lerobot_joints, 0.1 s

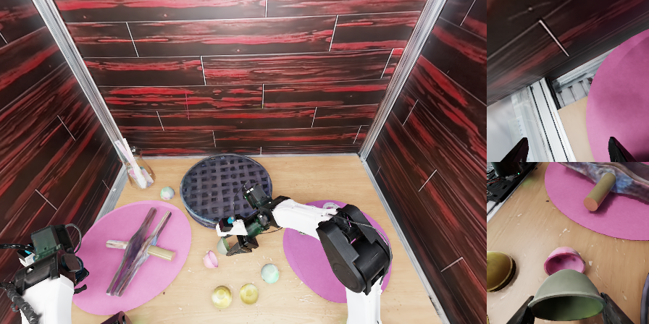R joints 36 113 73 -27 -52 -61, 254 49 84, -28 77 -57, 95 32 -2, 58. L joints 35 47 44 -61 -32 -18, 98 481 160, 0 65 -76, 87 -37 -31, 70. Camera -75 -27 796, 70 3 -71, 2 -100 -3
{"right_j1.pos": 35.9, "right_j2.pos": 112.5, "right_j3.pos": 72.6, "right_j4.pos": -27.4, "right_j5.pos": -52.2, "right_j6.pos": -60.9, "right_grip.pos": 61, "left_j1.pos": 35.0, "left_j2.pos": 47.4, "left_j3.pos": 43.8, "left_j4.pos": -60.9, "left_j5.pos": -32.0, "left_j6.pos": -18.5, "left_grip.pos": 74}

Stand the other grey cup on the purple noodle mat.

{"right_j1.pos": 28.1, "right_j2.pos": 100.6, "right_j3.pos": 67.3, "right_j4.pos": -37.8, "right_j5.pos": -38.7, "right_j6.pos": -64.8, "right_grip.pos": 60, "left_j1.pos": 35.0, "left_j2.pos": 47.4, "left_j3.pos": 43.8, "left_j4.pos": -60.9, "left_j5.pos": -32.0, "left_j6.pos": -18.5, "left_grip.pos": 74}
